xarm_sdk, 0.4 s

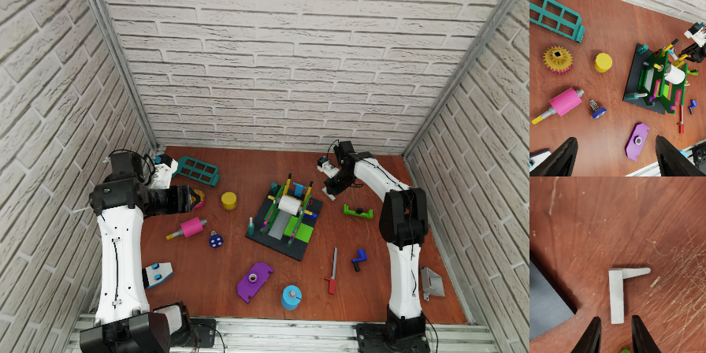R 499 -192 50, 22 9 -97, 59 -80 6, 29. L 275 294 287, 51 -41 -76, -11 -91 41, 71. Camera -111 93 905, 61 -2 -79, 2 -100 4
right.set_servo_cartesian([498.9, -191.9, 50.1, 176.3, -13.5, 37.3])
right.set_gripper_position(269)
left.set_servo_cartesian([275.3, 293.8, 287.3, 151.7, -30.3, 8.0])
left.set_gripper_position(653)

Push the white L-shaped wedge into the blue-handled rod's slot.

right.set_gripper_position(265)
left.set_servo_cartesian([275.2, 287.8, 269.0, 172.5, -42.1, -21.0])
left.set_gripper_position(658)
